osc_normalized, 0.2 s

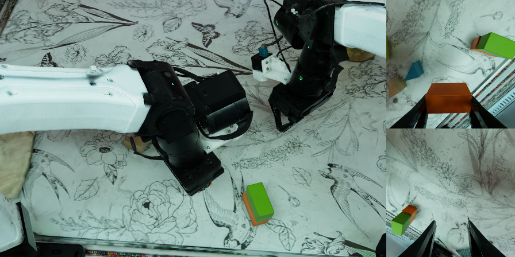R 278 -152 90, -8 8 -99, 69 -72 -11, 53. L 151 24 97, 12 -16 -98, -79 -62 0, 60. Camera -158 12 701, 55 3 -83, 6 -100 1

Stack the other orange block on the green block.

[0.053, -0.018, -0.002, 0.011, 0.011, 0.037, -0.12, -0.023, -0.105, 0.027, 0.001, 0.002, -0.077, 0.60]
